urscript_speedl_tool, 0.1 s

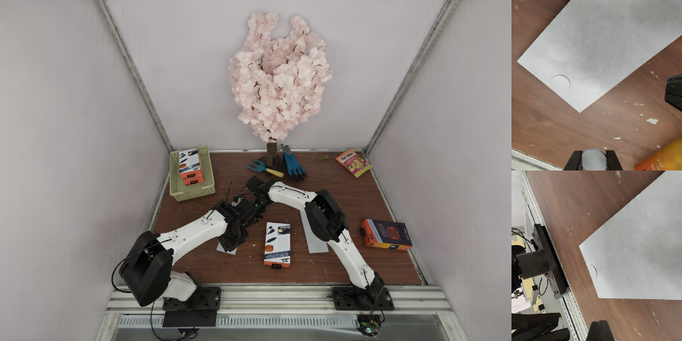R -79 825 369, -63 58 -52, 43 81 39, 2. L -95 811 295, 2 100 1, 82 -2 58, 18. Camera 887, -2 77 64, 100 2 0

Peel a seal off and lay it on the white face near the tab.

speedl(in_tool([0.017, -0.015, -0.144, -0.06, 0.40, 0.29]), a=5) # right
rq_move(249) # right
speedl(in_tool([-0.073, 0.083, -0.065, 0.01, 0.00, 0.37]), a=5) # left
rq_move(213) # left
